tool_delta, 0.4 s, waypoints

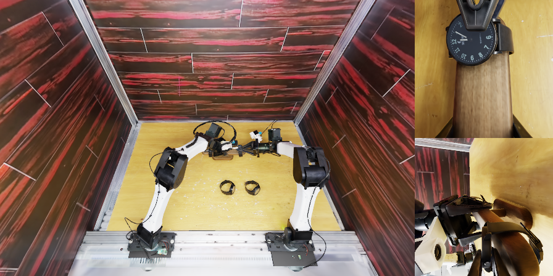R 198 789 549, -94 30 17, 31 95 3, 9. L 108 824 556, 61 77 20, 0 25 -97, 49. Camera 889, 0 78 62, 100 0 0

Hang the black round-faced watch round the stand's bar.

R500492513496504496491 L498502500500499499488
